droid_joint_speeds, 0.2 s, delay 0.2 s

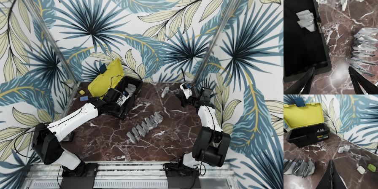R joints -20 85 61 -16 -54 -35, 401 -301 235, 69 62 -38, 67 -74 0, 0. L joints -37 90 75 -41 0 1, 327 61 186, 44 -33 -84, -62 -79 -1, 82. Camera -118 -58 894, 62 -1 -78, -1 -100 0

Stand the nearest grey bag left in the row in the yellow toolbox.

[0.00, 0.00, 0.00, 0.00, 0.00, 0.00, 1.00, -0.29, -0.35, -0.32, -0.13, -0.08, -0.08, 0.11]
